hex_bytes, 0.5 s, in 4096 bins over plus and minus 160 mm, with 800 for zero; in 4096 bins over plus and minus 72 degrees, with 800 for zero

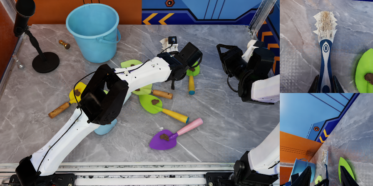R 311 583 567, -28 23 93, 48 87 -7, 47. L 128 678 583, 1 67 74, 100 -4 2, 22. Camera 720, 0 84 55, 100 0 0

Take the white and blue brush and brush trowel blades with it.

53C61F9028FF78CA776A88647D458F626742564FFF
